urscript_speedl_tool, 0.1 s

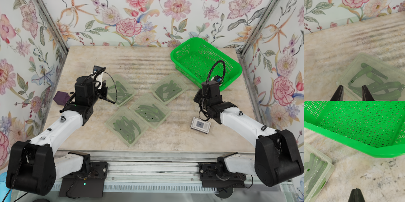R 258 767 490, 6 66 75, 91 28 -32, 2. L -228 704 518, 12 43 89, 97 16 -20, 24. Camera 885, 1 86 51, 100 -1 0

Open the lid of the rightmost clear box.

speedl(in_tool([-0.070, -0.094, 0.007, -0.18, -0.42, 0.50]), a=5) # right
rq_move(250) # right
speedl(in_tool([0.035, 0.102, 0.104, -0.49, -0.22, -0.12]), a=5) # left
rq_move(190) # left
